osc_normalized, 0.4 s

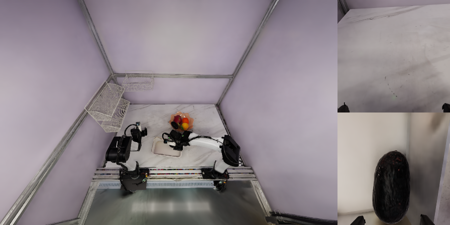R 199 -13 80, 25 12 -96, 96 -11 24, 55. L 366 327 60, 90 13 -42, 10 -99 -8, 93. Camera -130 68 890, 64 -2 -77, -1 -100 2

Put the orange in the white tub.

[0.151, -0.088, 0.053, 0.117, 0.087, -0.354, -0.33, 0.000, 0.000, 0.000, 0.000, 0.000, 0.000, -1.00]
